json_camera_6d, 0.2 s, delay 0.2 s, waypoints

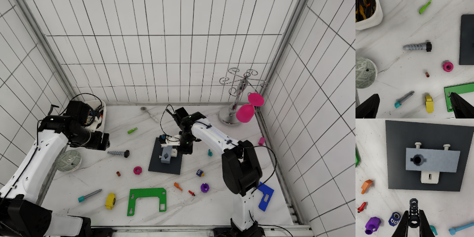R 17 152 891, -20 59 78, 9 -78 62, 14. L -335 104 784, 5 35 93, 99 10 -8, 94. Camera 893, -1 -65 -76
{"right": {"position": [0.017, 0.152, 0.891], "rotation": [-0.975, -0.194, -0.107, 0.088, -0.780, 0.619], "gripper": 0.014}, "left": {"position": [-0.335, 0.104, 0.784], "rotation": [0.119, -0.930, 0.347, 0.992, 0.095, -0.084], "gripper": 0.094}}

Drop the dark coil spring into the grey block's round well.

{"right": {"position": [-0.035, 0.147, 0.904], "rotation": [-0.980, -0.193, -0.056, 0.112, -0.758, 0.643], "gripper": 0.000}, "left": {"position": [-0.336, 0.104, 0.783], "rotation": [0.120, -0.932, 0.341, 0.992, 0.096, -0.088], "gripper": 0.094}}
